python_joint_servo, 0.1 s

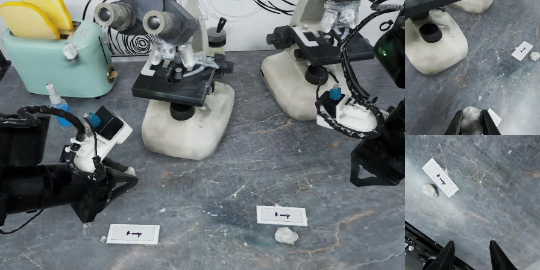R joints 7 73 61 -72 -6 -37, 217 -254 143, 11 12 -99, 71 -70 -1, 46. L joints -28 54 27 -14 19 14, 232 123 129, 49 -63 -60, -78 -63 3, 22. Camera -59 3 553, 66 -1 -75, -4 -100 -2
right.servo_j([0.123, 1.276, 1.067, -1.255, -0.104, -0.653])
right.gripper.move(0.046)
left.servo_j([-0.489, 0.942, 0.479, -0.240, 0.336, 0.252])
left.gripper.move(0.022)

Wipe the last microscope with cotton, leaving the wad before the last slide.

right.gripper.move(0.045)
left.servo_j([-0.533, 0.961, 0.462, -0.352, 0.211, 0.340])
left.gripper.move(0.015)
